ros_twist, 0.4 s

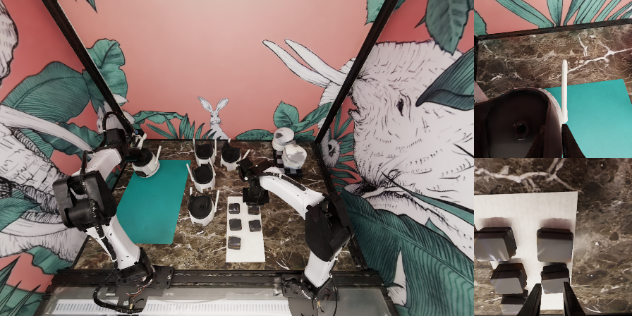R 269 -95 94, -1 -1 -100, 4 -100 1, 23. L 484 442 131, 64 -6 -77, -8 -100 1, 16. Camera -56 -34 795, 64 3 -77, 6 -100 1

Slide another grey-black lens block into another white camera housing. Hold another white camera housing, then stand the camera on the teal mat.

right_twist: {linear: {x: 0.000, y: 0.000, z: 0.000}, angular: {x: 0.00, y: 0.00, z: 0.00}}
right_gripper: {position: 0.024}
left_twist: {linear: {x: -0.001, y: 0.003, z: 0.000}, angular: {x: 0.01, y: -0.02, z: 0.00}}
left_gripper: {position: 0.046}
